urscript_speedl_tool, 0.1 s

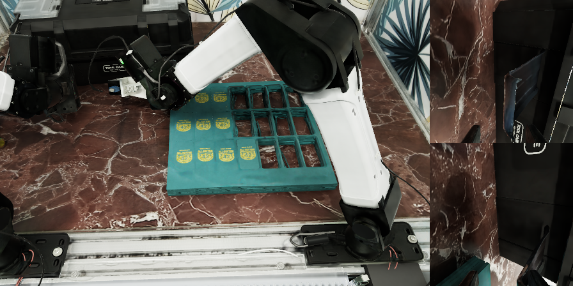R -116 502 590, -12 55 83, -6 -84 55, 43. L -329 489 558, -12 58 81, -10 -82 57, 42. Camera 563, 1 78 62, 100 -1 0

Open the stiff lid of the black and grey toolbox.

speedl(in_tool([0.002, -0.004, -0.001, 0.00, 0.00, 0.00]), a=5) # right
rq_move(138) # right
speedl(in_tool([-0.074, 0.084, -0.001, -0.57, -0.08, 0.00]), a=5) # left
rq_move(111) # left
